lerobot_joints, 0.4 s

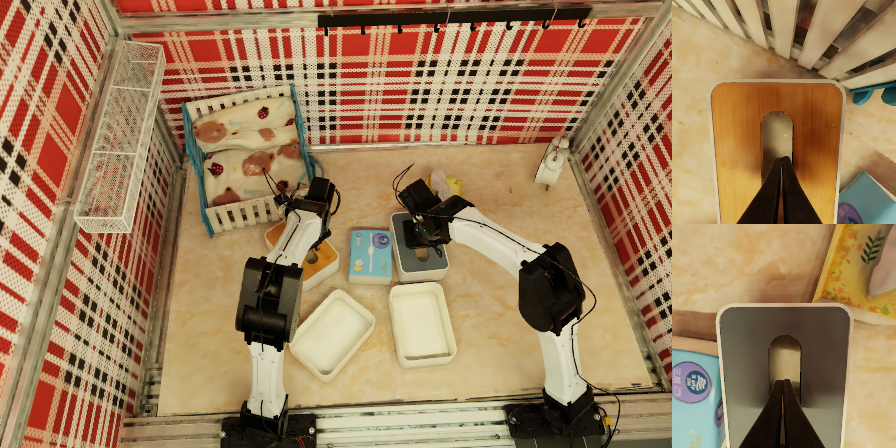R joints 34 124 101 -50 10 27, 426 -61 61, 33 2 -94, 7 -100 1, 0. L joints -16 116 87 -49 -16 -48, 428 230 62, 28 19 -94, 57 -82 0, 0. Camera -144 172 1107, 51 -2 -86, -5 -100 0
{"right_j1.pos": 33.7, "right_j2.pos": 124.3, "right_j3.pos": 100.9, "right_j4.pos": -49.8, "right_j5.pos": 9.8, "right_j6.pos": 26.9, "right_grip.pos": 0, "left_j1.pos": -15.7, "left_j2.pos": 115.6, "left_j3.pos": 87.5, "left_j4.pos": -48.9, "left_j5.pos": -15.9, "left_j6.pos": -48.3, "left_grip.pos": 0}

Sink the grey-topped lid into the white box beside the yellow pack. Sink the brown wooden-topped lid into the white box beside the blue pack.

{"right_j1.pos": 33.6, "right_j2.pos": 123.9, "right_j3.pos": 100.1, "right_j4.pos": -49.9, "right_j5.pos": 9.7, "right_j6.pos": 26.9, "right_grip.pos": 32, "left_j1.pos": -15.7, "left_j2.pos": 115.1, "left_j3.pos": 86.6, "left_j4.pos": -49.1, "left_j5.pos": -15.9, "left_j6.pos": -48.2, "left_grip.pos": 32}
